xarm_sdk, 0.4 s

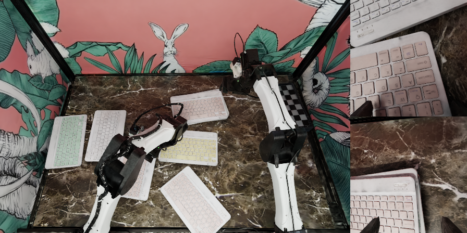R 585 -187 103, 36 29 -89, 6 -96 -28, 66. L 349 175 20, 10 62 -77, 93 -33 -14, 87. Camera 38 31 865, 48 2 -88, 0 -100 -2
right.set_servo_cartesian([585.3, -187.3, 102.8, -162.2, -21.2, -3.2])
right.set_gripper_position(618)
left.set_servo_cartesian([348.8, 175.3, 20.3, -169.5, -38.0, 64.2])
left.set_gripper_position(817)

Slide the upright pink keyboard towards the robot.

right.set_servo_cartesian([585.3, -187.3, 102.9, -162.1, -21.3, -3.2])
right.set_gripper_position(612)
left.set_servo_cartesian([346.7, 173.2, 32.8, -168.3, -37.4, 63.5])
left.set_gripper_position(823)
